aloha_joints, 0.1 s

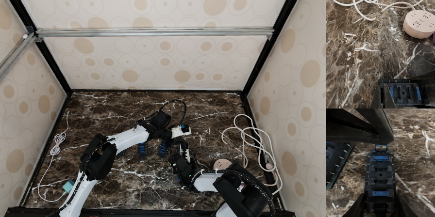R joints 41 88 22 13 30 31, 284 -174 23, 73 -3 -69, -3 -100 2, 47. L joints -44 139 108 -20 35 35, 362 -176 67, -3 -77 -63, -100 3 0, 4. Camera -100 -74 929, 62 -1 -79, -2 -100 -1
[-0.762, 2.429, 1.881, -0.344, 0.617, 0.614, 0.04, 0.707, 1.528, 0.389, 0.234, 0.523, 0.534, 0.49]

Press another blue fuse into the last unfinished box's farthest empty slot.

[-0.761, 2.436, 1.892, -0.346, 0.618, 0.614, 0.00, 0.707, 1.528, 0.389, 0.234, 0.523, 0.534, 0.43]
